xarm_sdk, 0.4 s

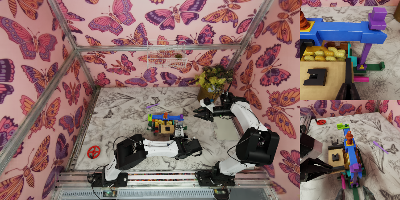R 301 -203 234, 16 90 -41, 98 -18 0, 23. L 243 -94 117, 87 -1 -49, -2 -100 -2, 9. Camera -120 61 885, 63 1 -78, -1 -100 -2
right.set_servo_cartesian([301.1, -203.1, 233.8, 179.5, -65.9, 80.3])
right.set_gripper_position(202)
left.set_servo_cartesian([243.2, -93.9, 116.7, -177.5, -60.9, -3.5])
left.set_gripper_position(79)

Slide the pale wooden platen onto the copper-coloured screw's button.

right.set_servo_cartesian([301.2, -203.1, 233.5, 179.6, -65.8, 80.3])
right.set_gripper_position(203)
left.set_servo_cartesian([254.4, -103.0, 115.8, -180.2, -59.9, -2.1])
left.set_gripper_position(0)
